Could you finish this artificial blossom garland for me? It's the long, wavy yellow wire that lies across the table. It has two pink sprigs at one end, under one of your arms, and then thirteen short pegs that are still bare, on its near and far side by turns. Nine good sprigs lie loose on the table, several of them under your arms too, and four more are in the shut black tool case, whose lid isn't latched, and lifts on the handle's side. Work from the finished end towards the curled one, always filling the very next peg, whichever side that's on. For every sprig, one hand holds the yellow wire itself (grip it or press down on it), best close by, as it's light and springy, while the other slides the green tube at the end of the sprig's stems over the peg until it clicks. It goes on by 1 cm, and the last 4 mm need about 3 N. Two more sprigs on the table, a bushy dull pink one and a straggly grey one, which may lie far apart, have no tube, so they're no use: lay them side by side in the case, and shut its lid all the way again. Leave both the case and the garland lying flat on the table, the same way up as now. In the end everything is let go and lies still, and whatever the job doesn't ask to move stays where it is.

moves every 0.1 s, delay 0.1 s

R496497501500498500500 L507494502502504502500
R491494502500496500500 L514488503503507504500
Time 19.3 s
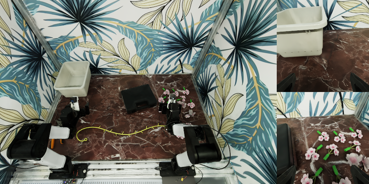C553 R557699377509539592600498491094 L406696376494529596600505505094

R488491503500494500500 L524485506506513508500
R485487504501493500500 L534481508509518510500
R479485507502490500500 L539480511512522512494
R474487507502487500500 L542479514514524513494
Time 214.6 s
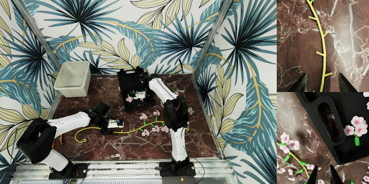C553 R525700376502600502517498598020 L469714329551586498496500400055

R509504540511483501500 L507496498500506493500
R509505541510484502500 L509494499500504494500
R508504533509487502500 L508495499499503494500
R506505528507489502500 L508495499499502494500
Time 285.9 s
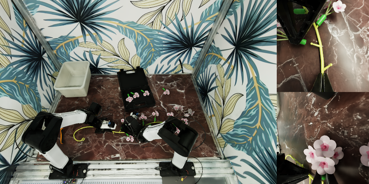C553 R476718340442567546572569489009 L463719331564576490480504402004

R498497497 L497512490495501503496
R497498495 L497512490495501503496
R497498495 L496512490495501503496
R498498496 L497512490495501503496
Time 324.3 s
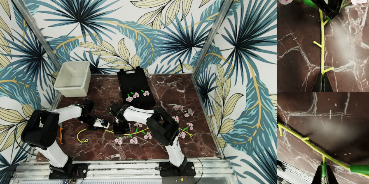C553 R471716322469592474591536520009 L450719334556582487474502404004

R498499502 L491509495498501507496
R498499502 L491509495498501506496
R498499502 L491509495498501506496
R498499501 L491509495498501506496
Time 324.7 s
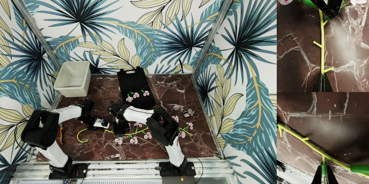C553 R471716322469592474591536519009 L450719334556582487474502404004

R498499501 L491509495498501506496
R498499501 L491509495498501507496
L492509494498501507496
L492509494498501506496
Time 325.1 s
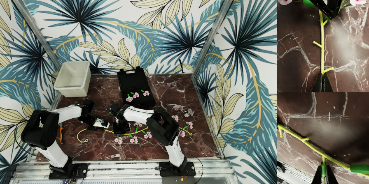C553 R471717322469592475591536519009 L450719334556582487474502403004

L492509494498501506496
L492509494498501506496
R497500505499499501500 L492509495498504506496
R495501510498500502500 L492509496498507506496
R492501519501500503500 L493509490496511506496
R492500524505500504500 L494508485493513506496
R491499525507500505500 L494508478491514506496
R492498522508500505500 L494509475490512506496
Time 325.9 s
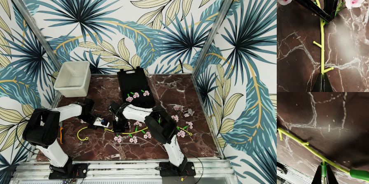C553 R470717325469591474591536518009 L450719336556582486469505405004

R490498525509501505500 L494508471489511506496
R490498528510501505500 L494508468488511506496
R489497531511501506500 L494508466487512506496
R488497534512502506500 L495508464486512506496
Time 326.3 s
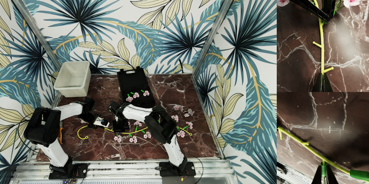C553 R470717325469591474591537519009 L450719337555582485466506406004

R488497536513502506500 L495507462484512506496
R487497539514502507500 L495507460484513505496
R486497541515503507500 L495507458483513505496
R487497541515503507500 L495507457483512505496
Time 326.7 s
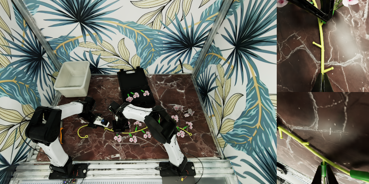C553 R470717326468591474591537519009 L450719337554582484464506407004

R487497540515503507500 L495507456483511505496
R487497540515503507500 L495507456483511505496
R487497540515503507500 L495507456483511505496
R487497540515503507500 L495507456483510506496
R487497540515503507500 L495507456483510506496
R487497540515503507500 L495507456483510505496
R487497540515503507500 L495507456483510505496
R487497540515503507500 L495507456483510505496
R489497533512502506500 L495507459484507506496
R491497526510502505500 L494508462486504506496
R494497514505501504500 L493508467488499506496
R498497503501500502500 L493509472490494506496
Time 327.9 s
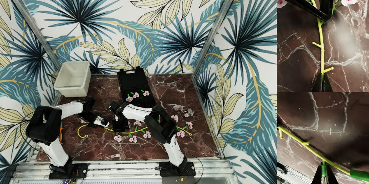C553 R470717326468591474591537519009 L450719337554582485464506407004

R500497494498499501500 L492509477492492506496
R503498485495499500500 L492509482494491506496
R503498487496499499512 L493509483493494506496
R504498488496499500512 L493509485493497506496
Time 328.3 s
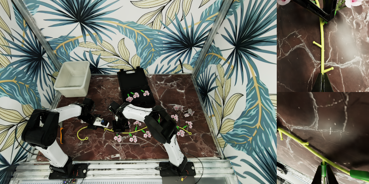C553 R470717326468591474591537519011 L449719336555583489472507404004

R505498489496499499508 L494509486493499506496
R508499489496499498500 L494509487494500506496
R509500489496499497500 L494509487494500506496
R509500489496499497500 L494509487494500506496
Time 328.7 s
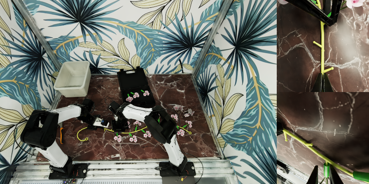C553 R469717326466590474590539519020 L449719336555583490474506404004

R513489492496499497500 L494509487494500506496
R517478496496499497500 L494509487494501506496
R518466506499497496500 L500502487495501503496
R514457517502495496500 L506495488495501501496
R510460519504494497500 L508492488495501500496
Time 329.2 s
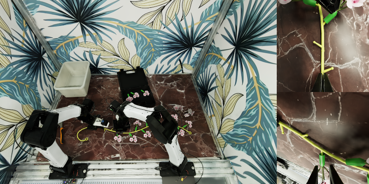C553 R472712326470591471591536519020 L449719336555583490474505403004

R514474524506490493500 L505493490496502500496
R520490527507487489500 L501494493497503501496
R520499527506487488500 L499495494498504500496
R522510532507486486500 L500494495498504500496
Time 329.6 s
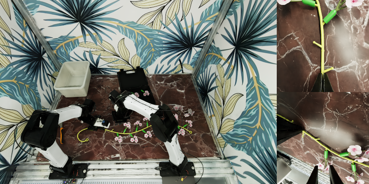C553 R472700338472594480589533530020 L450719334555583488474503404004

R524514533508485485500 L500495495498503500496
R521512531508485486500 L501494496498503500496
R521510534509485487500 L501494496498503500496
R521509537510485487500 L501494497499503500496
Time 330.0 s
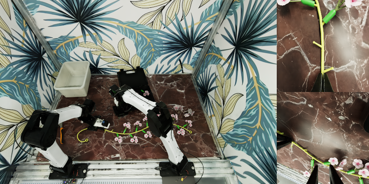C553 R476702349483598488588520544020 L450719334555583487473502404004

R519509535509486487500 L502494497499503500496
R520511537510486487500 L502495498
R520511538510486488500 L502496500
R519511536510487488500 L502497500
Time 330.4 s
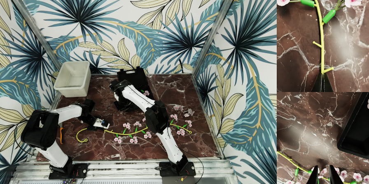C553 R480702362491600499583508556020 L450719333553583485472501404004

R519510540511487489500 L502498500500501499516
R518510542512487489500 L503500500500500499516
R517510541511487490500 L503501500500500499513
R515511539511488491500 L502492502
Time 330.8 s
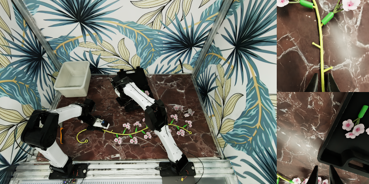C553 R484702375497599512576495564020 L450718332553583484470501404018

R513511537511489492500 L501484502
R511511536511490493500 L501475503
R509509537511490494500 L500469503
R508509539512491495500 L491471503501496498510
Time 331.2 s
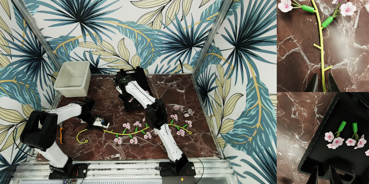C553 R487703385500597522569484570020 L450713333553583484470501405018

R508509540512491496500 L482476503500493499510
R507510538511492496500 L470488504499489499525
R506511534510493496500 L466495506499488499520
R504512528508494496500 L468500506500488498511
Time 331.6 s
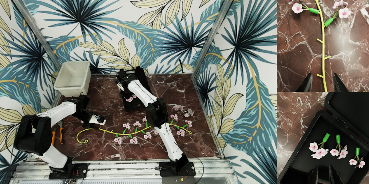C553 R489703394499595532565476572020 L444708335554583488477501403042

R503511522506495497500 L476502502500492498500
R503510521506495497500 L485506499500495498508
R503511521506496498500 L492508497500497498508
R504513521505496498500 L494510497500497498505
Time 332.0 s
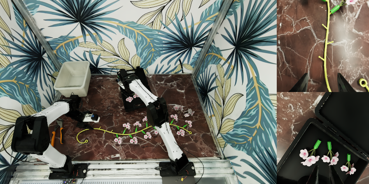C553 R490702400498592540560470574020 L436709337555583493486501401054

R505515519504497497500 L495510499500497498500
R505516516503497497500 L496509501501497498500
R503517514503498497500 L496509502501497499500
R502515514503498498500 L496511501500497499500
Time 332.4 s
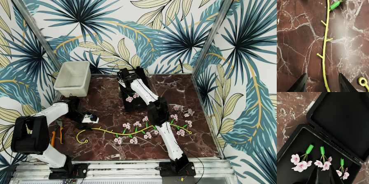C553 R491702404497590543559466574020 L434710336555583494487501401055

R503516513503498498500 L496511501500497498500
R504516512502498497500 L496511500499497498500
R504517509500499497500 L498511499
R502514507 L499509498
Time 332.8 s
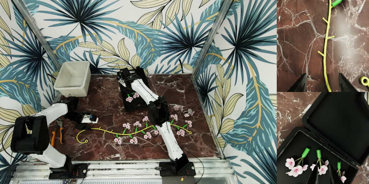C553 R492702407496589546557464574020 L433711337555583496489502401055

R501514506 L500508498
R501512504 L500508498
R501511504 L500508498
R501510504 L500506498
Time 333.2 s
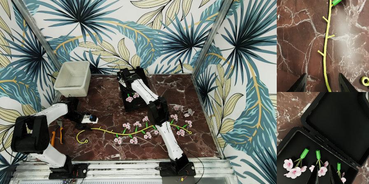C553 R492704408497589546556464574020 L433713337555583495490501401055

R501509504 L501503500
R501506503 L502500501
R500502503
R500498503
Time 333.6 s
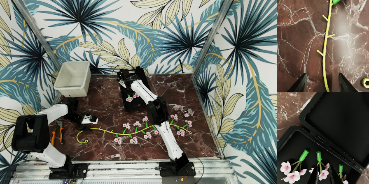C553 R492707408498589545556463574020 L433713337556582496490502400055

R500497502
hold
hold
hold
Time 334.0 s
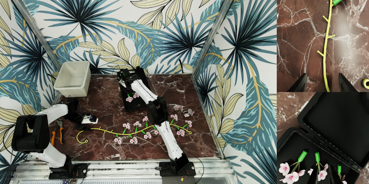C553 R492706409498589546556463574020 L433713337557582496490502400055

R500502499499497499505 L506502498
R501504500497494499505 L512505497
R502505500496490498500 L516508496500499501500
R503507499494488498500 L519509497
R503516495493489497500 L513511501502498500500
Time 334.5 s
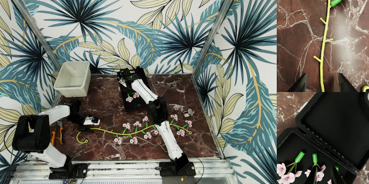C553 R493706411497589546552462576024 L436715335557582494490499400055

R501522493493490498500 L507511506503497500500
R499521491494493498500 L503508508503498500500
R498522491495495499500 L502504507503499500500
R497522493496497500500 L502501505
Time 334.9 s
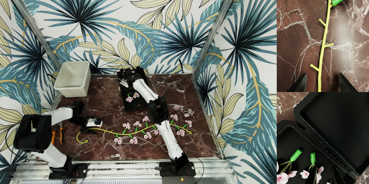C553 R495709411497590543545463581024 L439719335557582495492500400055

R498521494497498501500 L501500504
R497515495498498501500 L501499503
R497513495 L501499503
R496509496 L501499502
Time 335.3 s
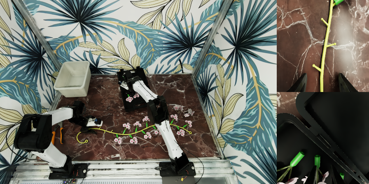C553 R495715410497591542544464582024 L439719335557582496492501400055

R497509497
R497510496
R497508496
R498508495
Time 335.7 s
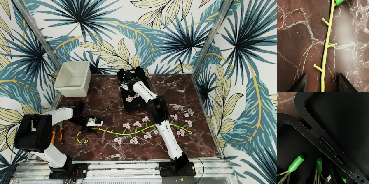C553 R495717411497591542544463582024 L439719335557582497492501400055

R498505495
R498504494
R498504494
R498504494497499501500
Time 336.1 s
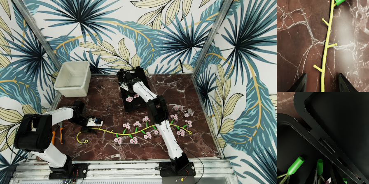C553 R494717410496591542544463582024 L439719335557582497492501400055

R499502495
R498502494
R498502495
R499502495
R500502495
R500503496498499500482
R500503497498499500482
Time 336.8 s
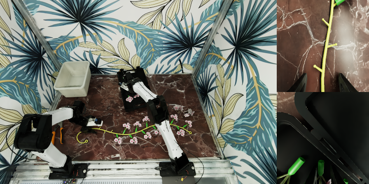C553 R494718410495591542544464583015 L439719335557582497492501400055

R500490498500500501492 L500500500500500500484
R501477499 L500500500500500500484
R500462498503500502500 L500500500500500500477
R500448499505500502500 L500500500500500500485
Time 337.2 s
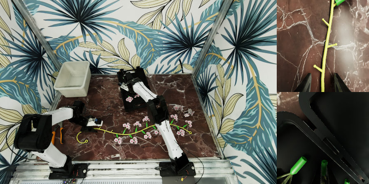C553 R494717410495591540543465583010 L439719335557582497492501400037

R500447501507500502500 L500500500500500500492
R496439494510495503500 L500500500500500500491
R491436487512491503500 L500500500500500500491
R489441484512489503500 L500500500500500500495
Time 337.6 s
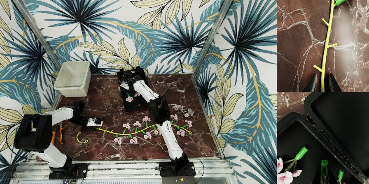C553 R496709406494591541541465584010 L439719335557582497492501400018

R481451480511484502500 L497500500
R478466474509480500500 L495500501
R483478479506484498500 L495500500
R482481476505482497500 L496500500
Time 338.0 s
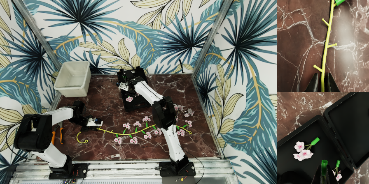C553 R492701396488590542526462589010 L439719336557582497492502400018

R480479474506480497500 L497500500
R486479478505484498500 L497500500
R483475475506482498500 L497502500
R481475473507481498500 L497504500
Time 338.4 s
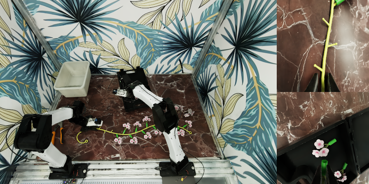C553 R488701388485591540509461592010 L439719336557582497492502400018

R486479477506484498500 L497504499
R483480473506482498500 L498504499
R482480471506480497500 L498504499
R487482477505484498500 L498504499
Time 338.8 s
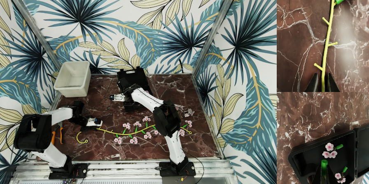C553 R485701379483591537491461592010 L439719336557582497492502400018

R484480473506482498500 L498504499499500500482
R484481470506481497500 L498504499499500501482
R488483475506485498500 L499504499499500501494
R485482473506483498500 L499504499
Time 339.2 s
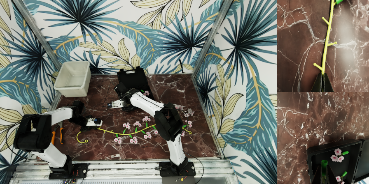C553 R482700370480592535475461589010 L438719336557582497492502400004

R485483471507481497500 L499504499
R488484477506485498500 L499504499
R486484472507483498500 L498504498
R485484470508481497500 L497504497498500502496
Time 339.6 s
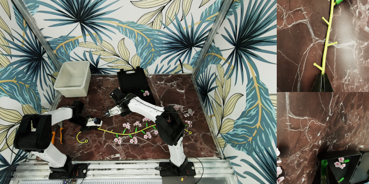C553 R478700360478592532456461581010 L438719336557582497492502400004

R489485476507485498500 L496504497498500503496
R487490475508484498500 L495507496498500504496
R488496475509483498500 L493509494497500505496
R491498478508485498500 L493510494497500506496
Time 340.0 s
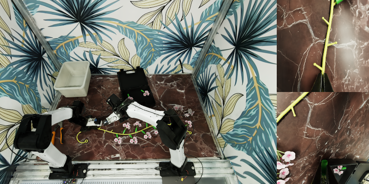C553 R475700351476592531443461572010 L438719336557582497492502400004

R489506481508486499500 L493510494497500505496
R488511488508489501500 L493510494497500505496
R490516490508490502500 L493509494497500505496
R490509494508493502500 L493509494497500505496
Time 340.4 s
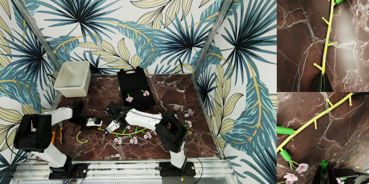C553 R473709342475593529430463561009 L438719336557582497492502400004

R488507499507495503500 L493510494497500505496
R488505502507497503500 L493510494497500505496
R491509502506498503500 L493510494497500505496
R494512500504499501500 L493510494497500505496
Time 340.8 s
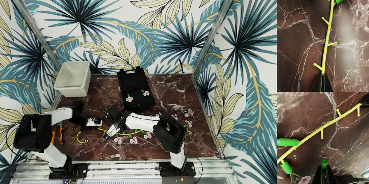C553 R471712340471591531429458556009 L438719336557582497492502400004

R495512500503499500500 L493510494497500505496
R495508502503499500500 L493510494497500505496
R494505500503499500500 L493510494497500506496
R493505499503500500500 L493510494497500506496
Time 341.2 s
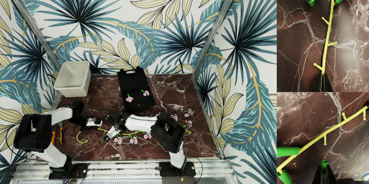C553 R470715340471590531428458555009 L438719336557582497492502400004

R492506497 L493509494497500505496
R493507496 L493509494497500505496
R495506497 L493509494497500505496
R497504499 L493509494497500505496
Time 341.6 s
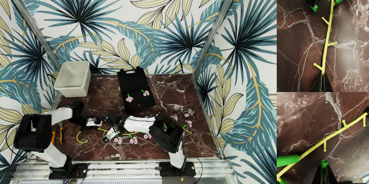C553 R468716339470590531427457554009 L438719336557582497492502400004

R499503501 L493509494497500505496
R499502502 L493509494497500505496
R500502501 L493509494497500505496
L493509494497500505496
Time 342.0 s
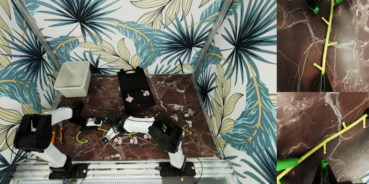C553 R468717339470590532428457554009 L438719336557582497492502400004

L493509494497500505496
L493509494497500505496
L493509494497500505496
L493509494497500505496
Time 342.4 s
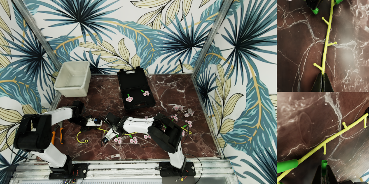C553 R468717339471590533428457554009 L438719336557582497492502400004

L493509494497500505496
R498501498 L493509494497500505496
R495502496 L493509494497500505496
R493502495 L493509494497500505496
R493501496 L493509494497500505496
R495498499 L493509494497500505496
